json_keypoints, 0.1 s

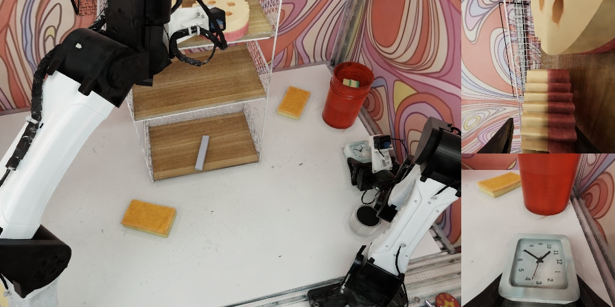R 331 -472 18, 93 0 -38, 0 -100 -1, 62. L 434 5 462, 96 -7 -27, -26 4 -96, 53. Camera -123 -9 789, 58 -12 -81, -22 -98 -1
{"right": {"points": [219.7, -472.3, 63.1, 330.7, -431.0, 18.0, 330.7, -512.6, 17.1]}, "left": {"points": [319.0, 14.2, 493.5, 424.8, 6.7, 426.4, 444.0, 4.1, 497.0]}}

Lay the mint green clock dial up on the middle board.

{"right": {"points": [220.4, -472.0, 65.6, 331.8, -451.6, 20.8, 331.6, -492.4, 20.4]}, "left": {"points": [282.4, 18.0, 495.6, 386.6, 9.5, 426.3, 407.3, 5.9, 496.5]}}
